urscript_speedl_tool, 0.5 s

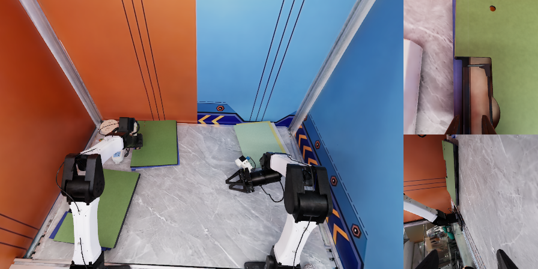R 128 730 356, -93 35 -7, 35 94 2, 55. L -343 792 631, -7 80 60, 100 2 9, 21. Camera 835, 1 76 65, 100 -1 0

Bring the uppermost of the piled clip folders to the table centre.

speedl(in_tool([0.000, 0.000, 0.000, 0.00, 0.00, 0.00]), a=5) # right
rq_move(104) # right
speedl(in_tool([0.050, -0.010, -0.121, -0.01, -0.01, 0.00]), a=5) # left
rq_move(196) # left
